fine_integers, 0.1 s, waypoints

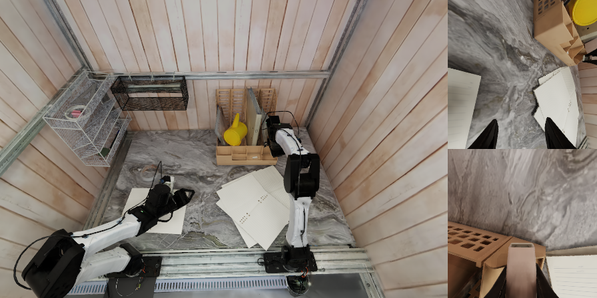R 486 -335 89, 26 -27 -93, -96 -15 -23, 25. L 261 106 83, 62 -55 -56, 4 -69 72, 54. Camera -133 -50 879, 64 -1 -77, -3 -100 -1
48593,-33522,8902,22829,-20364,5973,2474,26095,10629,8334,22430,3777,7600,5372

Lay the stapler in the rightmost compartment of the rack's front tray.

48903,-30377,10534,22019,-21599,6685,1346,23590,5807,7604,21354,4613,4818,4772
